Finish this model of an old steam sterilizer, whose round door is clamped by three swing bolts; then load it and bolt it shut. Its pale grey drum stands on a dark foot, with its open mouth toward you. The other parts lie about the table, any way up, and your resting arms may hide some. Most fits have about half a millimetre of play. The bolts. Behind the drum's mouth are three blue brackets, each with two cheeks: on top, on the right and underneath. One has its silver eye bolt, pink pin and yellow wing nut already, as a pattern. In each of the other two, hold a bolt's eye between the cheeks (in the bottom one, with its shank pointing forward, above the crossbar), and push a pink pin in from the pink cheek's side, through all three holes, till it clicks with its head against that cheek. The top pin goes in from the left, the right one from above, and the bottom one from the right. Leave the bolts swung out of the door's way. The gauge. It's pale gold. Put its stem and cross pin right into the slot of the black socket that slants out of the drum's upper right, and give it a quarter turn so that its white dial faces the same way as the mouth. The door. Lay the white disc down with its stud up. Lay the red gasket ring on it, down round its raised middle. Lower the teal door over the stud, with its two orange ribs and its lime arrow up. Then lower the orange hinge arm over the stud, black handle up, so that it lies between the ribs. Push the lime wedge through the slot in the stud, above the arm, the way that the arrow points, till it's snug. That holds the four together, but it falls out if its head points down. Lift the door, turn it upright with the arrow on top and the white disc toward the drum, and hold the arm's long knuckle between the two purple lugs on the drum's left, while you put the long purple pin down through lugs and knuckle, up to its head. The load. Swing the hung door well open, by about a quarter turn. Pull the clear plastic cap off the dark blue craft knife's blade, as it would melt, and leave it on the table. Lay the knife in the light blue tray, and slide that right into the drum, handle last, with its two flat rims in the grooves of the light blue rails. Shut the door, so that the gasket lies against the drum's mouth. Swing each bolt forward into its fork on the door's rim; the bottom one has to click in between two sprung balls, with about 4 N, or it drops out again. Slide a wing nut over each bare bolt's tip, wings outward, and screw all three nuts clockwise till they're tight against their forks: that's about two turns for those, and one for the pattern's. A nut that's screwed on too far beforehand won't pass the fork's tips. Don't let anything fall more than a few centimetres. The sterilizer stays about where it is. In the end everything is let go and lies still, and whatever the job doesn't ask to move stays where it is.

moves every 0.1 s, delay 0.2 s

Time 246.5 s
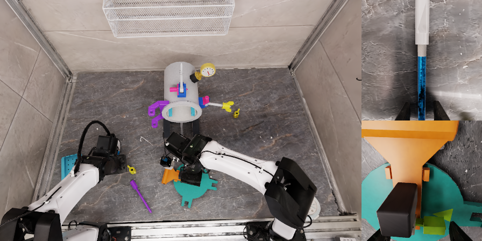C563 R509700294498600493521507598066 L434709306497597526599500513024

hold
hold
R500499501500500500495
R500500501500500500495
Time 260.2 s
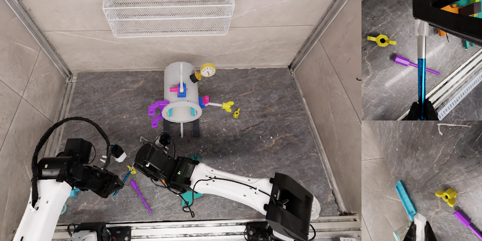C563 R460679304437568538559574466011 L447677279544590498581459458007

R486498476496491502490 L504500518509500497494
R486499475496491502490 L504500520510500497494
R489499481496492502490 L504500520510500497494
R493499489496494502490 L503499518509500498494
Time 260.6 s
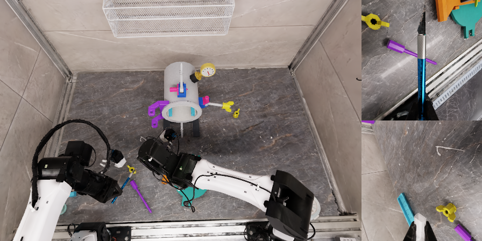C563 R461678307439567543557574466010 L447677275544590492582457461007

R497499494497496501490 L502499515507500498494
R498499497 L502499510505500499494
L501499507503500499494
L501499505
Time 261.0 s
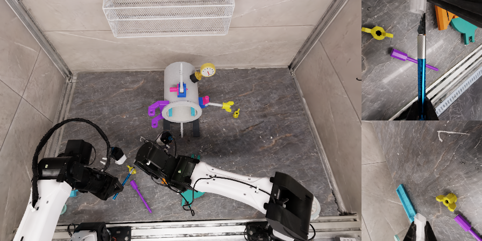C563 R459678304436567538558574467010 L448678278545589497581458459007

L500500503
L500500502
hold
hold
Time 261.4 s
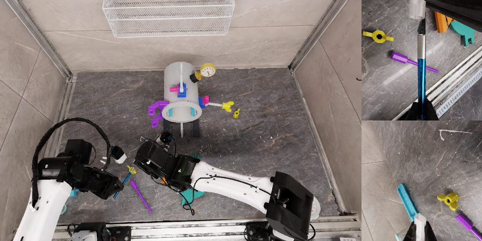C563 R459678304435567537558575467010 L448677279545589498581458458007

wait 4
R502501501499499500490 L497499496501501500494
R502501503499498501490 L496499492
R503500504499497501490 L495499488
R503500504499497501490 L495498488501501499494
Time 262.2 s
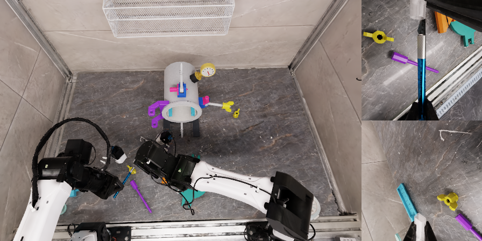C563 R459678304435567537558574467010 L448677279545589499581458458007

R505501506 L495498490
R507502508 L495498491501501499494
R509502509 L496498492
R510503510 L496498492502500499494
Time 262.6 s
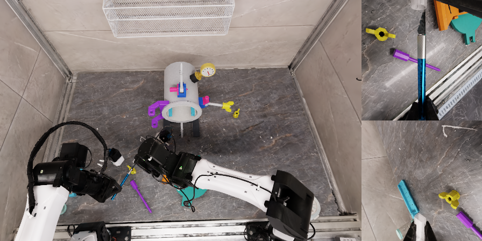C563 R459677304433566533558575468010 L446677277546589501580459457007

R508502508 L497499491
R505501505 L498501490
R503500502 L499501490497501500494
R503500502 L500502490496501500494
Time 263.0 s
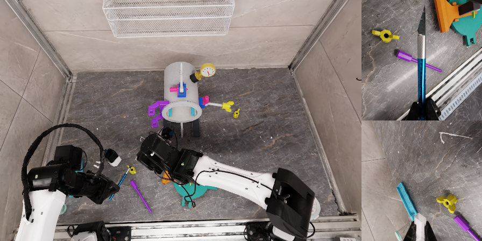C563 R460678306433567533559574468010 L445677277546589506581461455007

R503500502 L500501491496501500494
R503500502 L500501491496501500494
R503500502 L500501491496501500494
R503500502 L500501492497500500494
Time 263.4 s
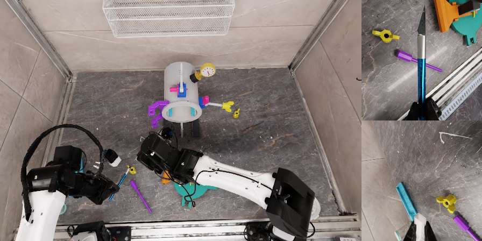C563 R461678306433567532559574468010 L445677277546589506580461455007

R501497502 L500501494
R499494502 L500501496
R498493502 L499500499
R499493502
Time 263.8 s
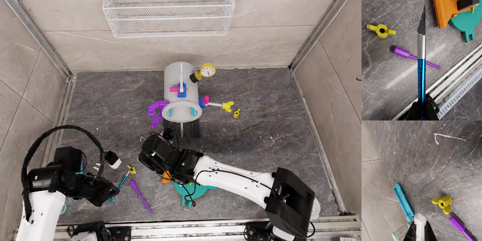C563 R462680306434568532560573467010 L445677275546588503580459456007

R500494501
R500495501
R500496501
hold
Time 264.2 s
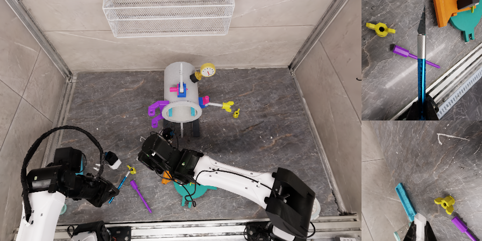C563 R461679307433567533559574468010 L445677275547588503580459456007

hold
hold
R506501500501500498491 L492503510503499503494
R511502500502498497491 L483506520507497506494
R523503499503498495491 L472509528508494509494
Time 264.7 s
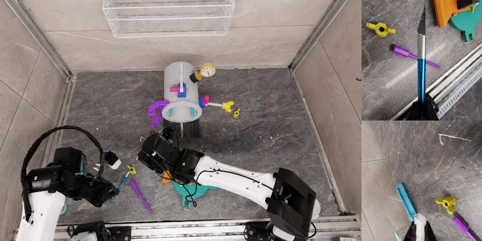C563 R461678307433567533559574468010 L445677275546588503580459456007

R533505499504497493491 L465510532508492511494
R535505498504497493491 L465510530507492511494
R538507497504497492491 L463509529507492511494
R541510495504497491491 L460508527507492511494
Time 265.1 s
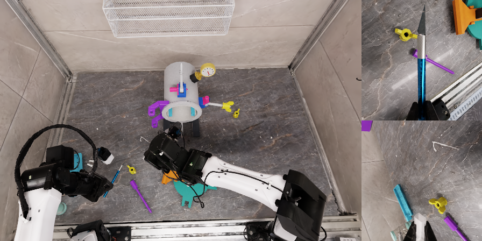C563 R468678307435568535561574471010 L437679281540591511586467461007

R545513493504496490491 L457507527508491512494
R534512495502497492491 L467505521506494510494
R533513494502496491491 L466505520505495510494
R535516492502496490491 L463505518505494510494
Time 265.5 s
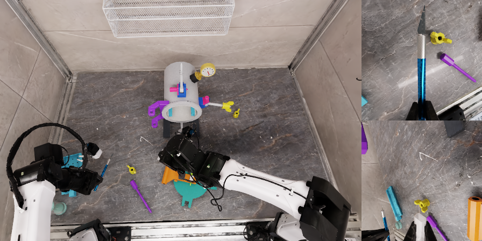C563 R481678307438569537566572476010 L426682286531593517592475470007

R543521489502495487491 L456506519505492511494
R536518491501496489491 L464503517505494510494
R535518496502495487491 L461503515504494511494
R537520499502494485491 L456503514504492512494
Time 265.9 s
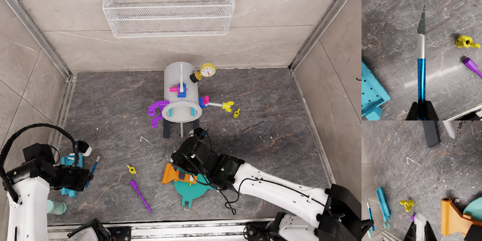C563 R492680306442572539571568480010 L417685289523595521596482477007

R542524499502493483491 L450504513503490512494
R545525502502492481491 L448503512504490513494
R546524504503490479491 L448503510504491513494
R543522504502490480491 L450501509504492512494
